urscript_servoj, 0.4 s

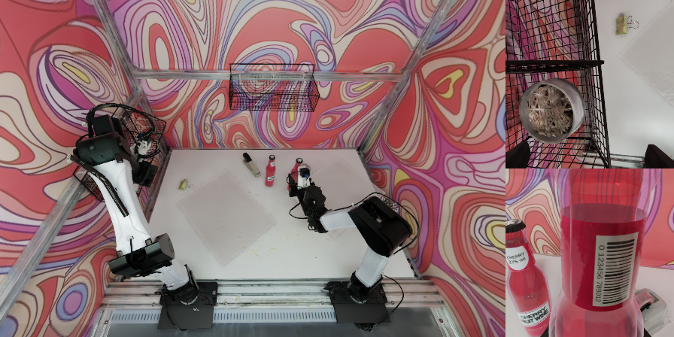R joints 31 104 37 61 21 1, 428 -113 159, 98 19 -8, 19 -98 1, 48. L joints 24 91 126 -97 -5 38, 272 444 362, 38 26 -89, -13 -94 -33, 85. Camera -130 82 883, 64 -1 -77, -1 -100 1
servoj([0.5478, 1.8136, 0.6479, 1.0730, 0.3637, 0.0202]) # right
rq_move(125) # right
servoj([0.4187, 1.5878, 2.1912, -1.6881, -0.0936, 0.6570]) # left
rq_move(23) # left

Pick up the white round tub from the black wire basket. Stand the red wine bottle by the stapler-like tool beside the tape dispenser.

servoj([0.2944, 1.8367, 0.6880, 1.0574, 0.2595, 0.0134]) # right
rq_move(145) # right
servoj([0.5104, 1.7074, 2.2836, -1.6265, -0.0951, 0.6871]) # left
rq_move(2) # left
